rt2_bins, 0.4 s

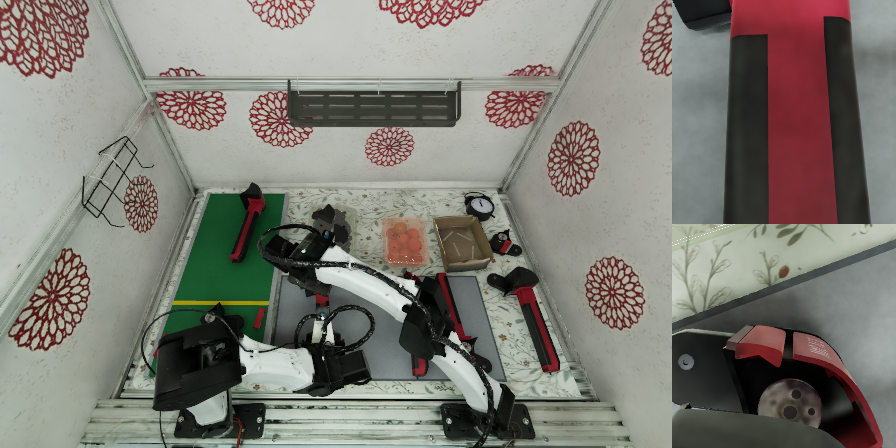R 306 92 127, 42 -6 -91, -36 -93 -10, 56. L 192 72 39, 79 4 -62, 3 -100 -1, 36. Camera -133 32 892, 63 1 -77, 0 -100 -1

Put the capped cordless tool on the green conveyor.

0 128 128 128 128 127 128 213 128 128 128 129 127 127 255
